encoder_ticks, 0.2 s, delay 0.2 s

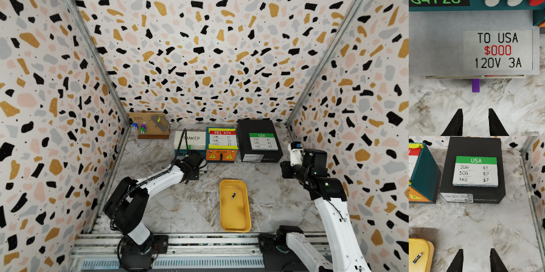R joints -4 53 60 -52 -2 -3, 269 -314 252, 71 0 -70, 0 -100 1, 30. L joints -38 95 60 -35 -14 -34, 313 118 77, 42 -1 -91, -2 -100 0, 29. Camera -100 59 905, 63 -2 -78, -1 -100 2
2001,2650,2730,1459,2020,2015,30,1618,3125,2734,1651,1884,1666,29

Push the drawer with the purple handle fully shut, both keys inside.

2001,2650,2730,1459,2020,2015,30,1635,3197,2715,1747,1888,1684,30
